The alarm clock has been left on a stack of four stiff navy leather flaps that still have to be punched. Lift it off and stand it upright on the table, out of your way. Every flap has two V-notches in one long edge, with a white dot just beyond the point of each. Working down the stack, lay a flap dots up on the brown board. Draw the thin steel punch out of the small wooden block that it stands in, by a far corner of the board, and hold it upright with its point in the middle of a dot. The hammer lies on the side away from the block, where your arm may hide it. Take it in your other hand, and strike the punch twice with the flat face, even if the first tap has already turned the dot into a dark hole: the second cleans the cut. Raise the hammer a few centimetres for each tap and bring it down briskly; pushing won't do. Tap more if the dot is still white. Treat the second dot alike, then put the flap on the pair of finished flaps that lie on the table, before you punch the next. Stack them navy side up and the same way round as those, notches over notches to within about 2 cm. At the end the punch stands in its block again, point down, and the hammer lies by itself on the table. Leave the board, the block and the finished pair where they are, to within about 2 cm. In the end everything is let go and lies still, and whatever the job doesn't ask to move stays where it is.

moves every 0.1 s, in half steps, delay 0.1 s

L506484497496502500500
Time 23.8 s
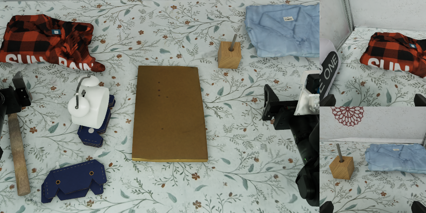C562 R573646344495518598600498505093 L407649349476533591597504524094

L510468494491504500500
L525454475470510497500
L537442459454514497500
L554414448445520497500
L565408438437524497500
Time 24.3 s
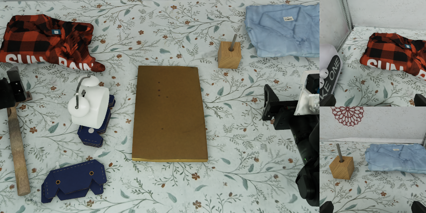C562 R573646344495518598600498505093 L409638347479541589598506520094

L576434433431524496500
L587462427429524497500
L605504414427522496500
L613524407429518495500
L624536404434516495500
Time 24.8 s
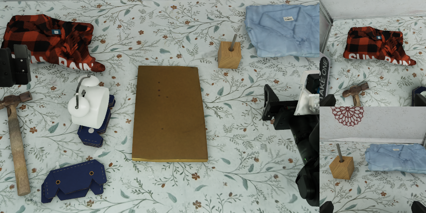C562 R573646344495518598600498505093 L428618340496566575600507500094

L624532409442514497500
L612522423453512499500
L597516437462510499500
L560514453471504502500
L538514464477500503500
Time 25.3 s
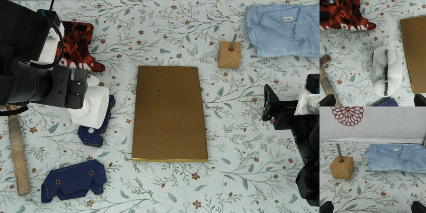C562 R573646344495518598600498505093 L455622327508586551598502481094

L514510476487496502500
L503502486493496501500
L498494492
L496494495
L497494496
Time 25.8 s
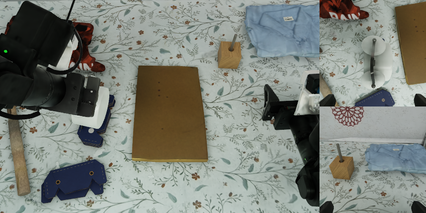C562 R573646344495518598600498505093 L459625323508589545598502480094

L497492496
L499492497
L500492500
L500494500
hold
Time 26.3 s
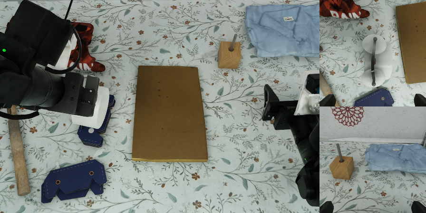C562 R573646344495518598600498505093 L458624323507589544598501481094

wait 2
L502498501511502497500
L503496502520504493500
L509520509528506491500
L513542521531508490500
L516582541521506496500
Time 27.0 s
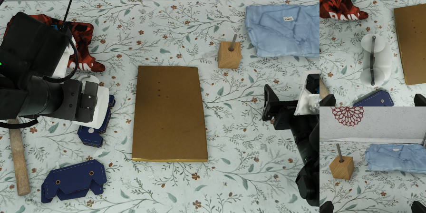C562 R573646344495518598600498505093 L458627322510587549598500480094

L520608559509506500500
L515604559505504503500
L510596551503504504500
L502562538503502502500
L501536531505502498500
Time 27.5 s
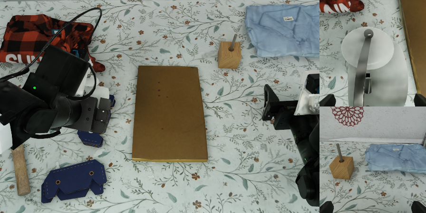C562 R573646344495518598600498505093 L460647327509587548598501478094

L502518522505502498500
L499516513
L497516505
L496516503
L495516502
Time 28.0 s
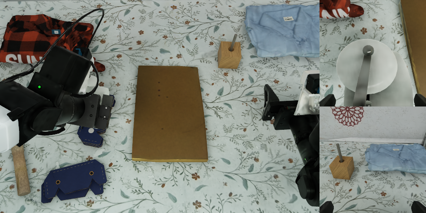C562 R573646344495518598600498505093 L461648330510586550598501479094

L495516502
L495514502
L499510502
L502504501
hold
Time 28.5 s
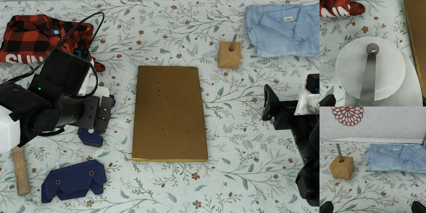C562 R573646344495518598600498505093 L460650330510586550598502478094

hold
hold
hold
L499502497500500500460
L499502497500500500460
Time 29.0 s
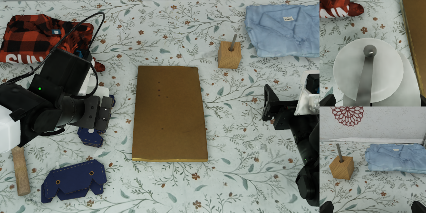C562 R573646344495518598600498505093 L461650330510586550597501478085

L498502499500500500460
L498500499500500500460
L498500499500500500460
L498500499500500500460
hold
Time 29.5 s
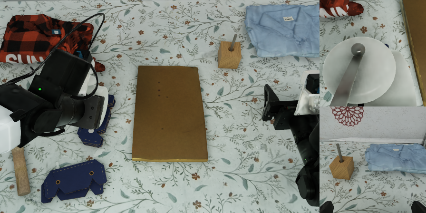C562 R573646344495518598600498505093 L461651330510586550597501477059

hold
L501484503503500499490
L503466504
L501446503505500498490
L500424500506500497490
L515422485509510496490
L531426474510520494490
L554444443509538496490
L576460421506552497490
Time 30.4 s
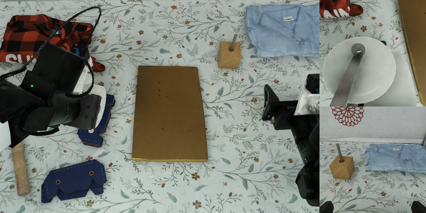C562 R573646344495518598600498505093 L461645327512586549596502473059

L587472406506560497490
L583480400505560496490
L582482402505558496490
L581480403506558494490
L583484404505558496490
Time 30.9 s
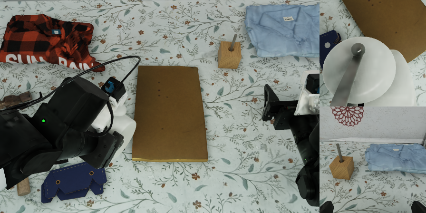C562 R573646344495518598600498505093 L476644308530586541580501440059

L583490404502556497490
L581496412502550497490
L579502420503546495490
L562514438503534495490
L552520456503526495490
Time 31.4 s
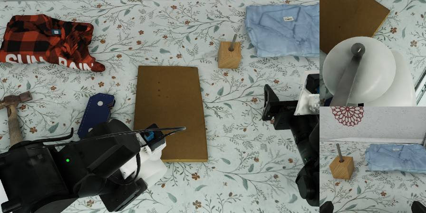C562 R573646344495518598600498505093 L490646289540587528554502416059

L540514474504516493490
L536504485504512493490
L531490494505508491490
L528484499506504490490
L524482502506504490490
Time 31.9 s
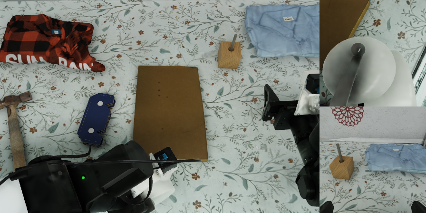C562 R573646344495518598600498505093 L493651284541588523546502411059

L522482501503502490490
L521482500503502490490
L520480502503502490490
L520482502504502493490
L515484502504502493490
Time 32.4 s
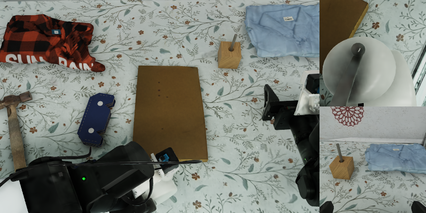C562 R573646344495518598600498505093 L494651284542588524546502411058

L512486502
L509486505
L505488503
L503490502
L502492501
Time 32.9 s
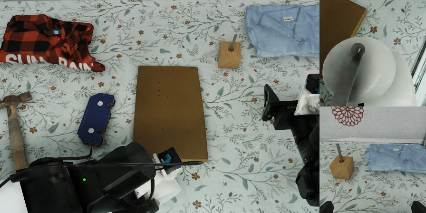C562 R573646344495518598600498505093 L495650284544586524545502411058

L502496501
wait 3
L502502501
L503506502
L505518503500500496490
L505530503
L500546500
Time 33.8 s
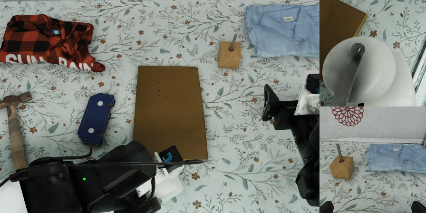C562 R573646344495518598600498505093 L497649285547585525545502411058

L490560497497500505490
L487558495495500509490
L487554495495500509490
L489540496496500507490
L489534496496500507490
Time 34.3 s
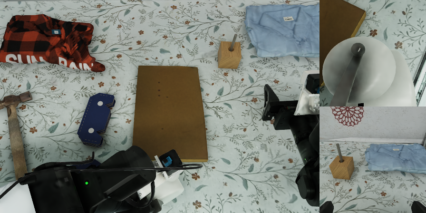C562 R573646344495518598600498505093 L497654285547584525545502411058

L489532496496500507536
L487534495496500507536
L485534494495500509530
L480538491494500510500
L477538492495498513500
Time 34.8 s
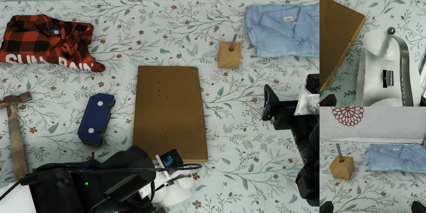C562 R573646344495518598600498505093 L498654285549583526545501411092

L481528494496498511500
L489488496498498503500
L491454495501500498500
L476420489499500502500
L468388484498500503500
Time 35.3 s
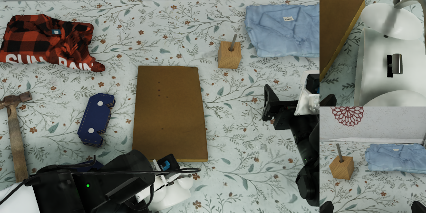C562 R573646344495518598600498505093 L495656284545586524545501411092

L466352483
L462340481498500503500
L458364502498506503500
L453396522500510504500
L427452569497506510500
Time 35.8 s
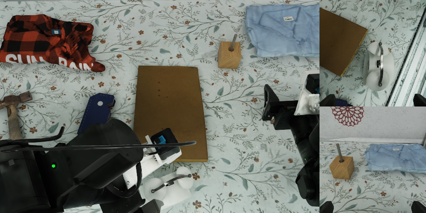C562 R573646344495518598600498505093 L494627285550583526544502410092

L413484603497500510500
L412522613494490510500
L424542604491484509500
L438556594491462504500
L445566595492438502500
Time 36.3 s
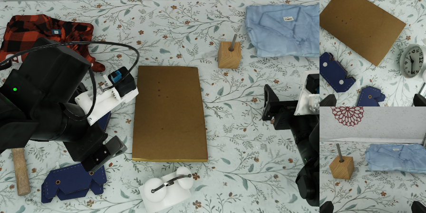C562 R573646344495518598600498505093 L477628307540587529557501418092

L448578593492422502500
L446582596494410503500
L444584597493410505500
L444584597494410506500
L452576586497426505500
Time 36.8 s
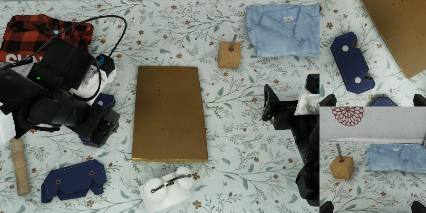C562 R573646344495518598600498505093 L467646323521592534587499450092

L460570572498440503500
L474554550503460502500
L483544534504474500500
L489542516504484500500
L490544510503490502500
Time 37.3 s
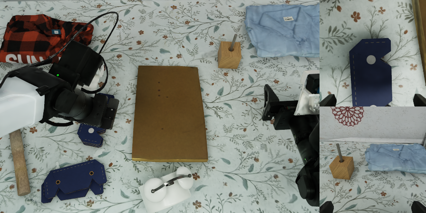C562 R573646344495518598600498505093 L462660332509594534597500475092

L488538505501492503500
L488532505501492503500
L489516508502492501500
L489508508502492501500
L490502506501494503500
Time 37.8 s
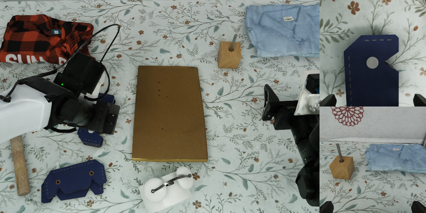C562 R573646344495518598600498505093 L462667332508594534597500476092

L489502503501494503500
L489504503501494503500
L489504503501494503500
L490504501500494504500
L491504500
L494502499
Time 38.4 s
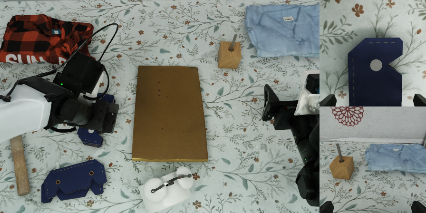C562 R573646344495518598600498505093 L461667332507593535598501479092

hold
hold
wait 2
L499502497
L501504498
L501504498498500499460
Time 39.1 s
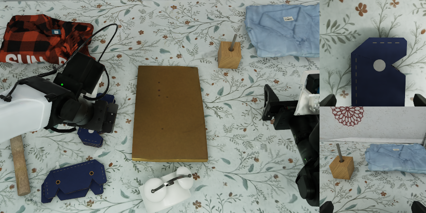C562 R573646344495518598600498505093 L461667332506593535598502480092

L501504498498500499460
L500504500498502499466
L500504500500502500480
L500502500500502500480
L500502500500502500481
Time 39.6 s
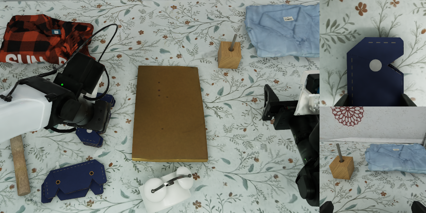C562 R573646344495518598600498505093 L461667332506594535598502480060

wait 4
L503482504504500497490
L505460507506500497490
L504440505506500497490
L502422501504500497490
L526424515504492497490
L553436532504484497490
L592456549504478497490
L619482553500474500490
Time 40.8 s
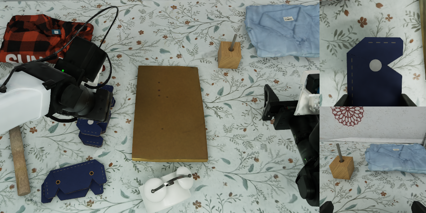C562 R573646344495518598600498505093 L464659336505594535599501483060

L630494550499472502490
L627490548499470502490
L626484554504474500490
L623480559508478498490
L580500538505484498490
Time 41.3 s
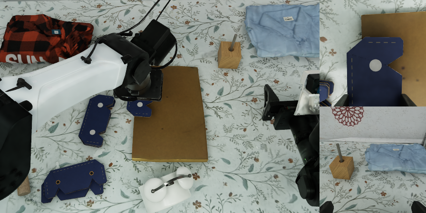C562 R573646344495518598600498505093 L492661349502594534600501493060

L539520512503488502490
L502532492500490504490
L497534494501492503490
L499530497503494504490
L503522502503496502490
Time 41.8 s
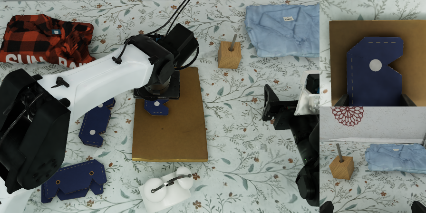C562 R573646344495518598600498505093 L499667351500594534600502497060

L503516502
L503514499
L503514499
L503514499
L503514499502496501521
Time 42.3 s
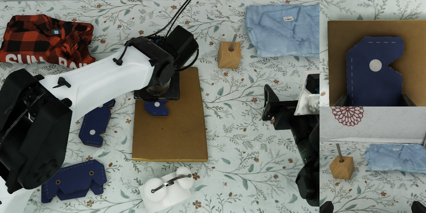C562 R573646344495518598600498505093 L500668351500594534600502497060

L503514499502496501521
L503514499502496501517
L503508499
L503486499503498499500
L504466500504498497500
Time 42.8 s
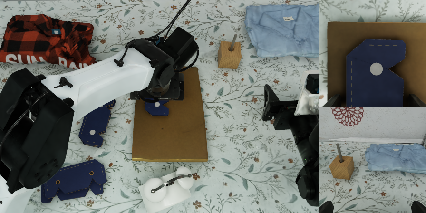C562 R573646344495518598600498505093 L499669352499593536600501499079

L501440494
L499416490501500498500
L500388491505500496500
L504364497509500491500
L464376487511504492500
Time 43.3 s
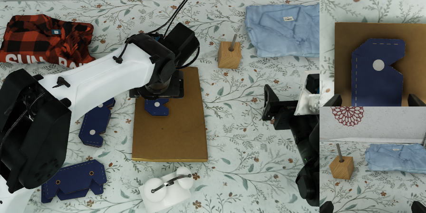C562 R573646344495518598600498505093 L499665351498594534600503500079

L422390475511506492500
L376412463510504494500
L354426474514502492500
R490492513504498500495 L353440480521496491495
R484482525506494501495 L362448480527492492495
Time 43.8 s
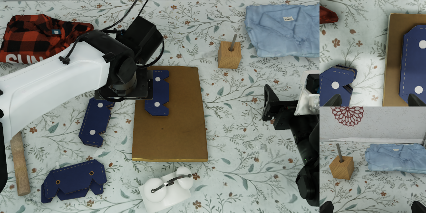C562 R573646344495518598600498505093 L477656344495594535600504502079

R459478548508486502483 L370454478532490492491
R434472569511478504485 L369458480535486494494
R407478588510470506472 L361462482538484498490
R395480597512464507480 L358462483538482501493
R403484604512470507480 L357464485537484503490
